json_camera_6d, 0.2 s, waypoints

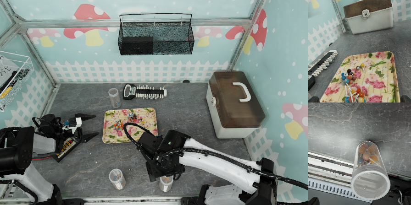R 36 269 680, -5 62 78, 96 -20 21, 83. L -281 107 837, 94 -22 25, 30 88 -36, 83. Camera 864, 1 -63 -78
{"right": {"position": [0.036, 0.269, 0.680], "rotation": [-0.288, -0.760, 0.582, 0.957, -0.199, 0.212], "gripper": 0.083}, "left": {"position": [-0.281, 0.107, 0.837], "rotation": [0.144, -0.417, -0.897, 0.302, 0.882, -0.362], "gripper": 0.083}}

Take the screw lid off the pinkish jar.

{"right": {"position": [0.049, 0.274, 0.675], "rotation": [-0.281, -0.746, 0.603, 0.960, -0.214, 0.182], "gripper": 0.082}, "left": {"position": [-0.281, 0.107, 0.837], "rotation": [0.144, -0.418, -0.897, 0.302, 0.882, -0.363], "gripper": 0.084}}
